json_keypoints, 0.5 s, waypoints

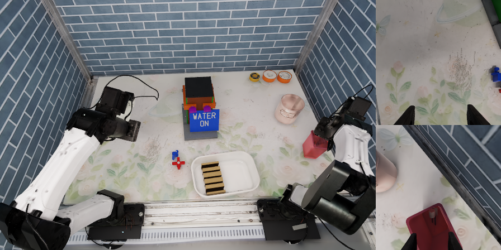R 241 -484 147, 46 -33 -82, -60 -80 -1, 33. L 243 249 215, 51 -1 -86, -24 -96 -13, 60. Camera -179 35 836, 57 0 -82, -3 -100 -2
{"right": {"points": [185.9, -444.4, 245.7, 257.1, -462.7, 147.2, 225.3, -505.7, 146.7]}, "left": {"points": [181.9, 250.2, 318.4, 233.8, 210.8, 209.9, 253.0, 287.8, 220.7]}}

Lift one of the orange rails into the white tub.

{"right": {"points": [200.7, -418.7, 256.9, 294.6, -426.2, 177.6, 264.0, -469.7, 164.5]}, "left": {"points": [153.5, 84.5, 263.5, 245.2, 69.4, 177.7, 273.5, 114.6, 237.4]}}
